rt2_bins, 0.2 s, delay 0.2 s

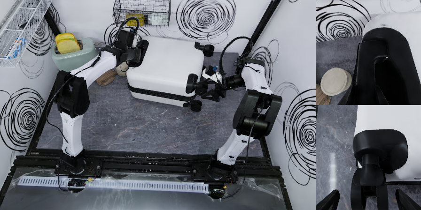R 336 -255 191, 14 75 -65, 98 -21 -3, 85. L 547 91 196, 74 -16 -65, -22 -98 0, 29. Camera -176 -43 894, 51 0 -86, 3 -100 2

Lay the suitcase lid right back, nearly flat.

0 129 132 125 128 128 128 17 128 128 128 128 128 128 185
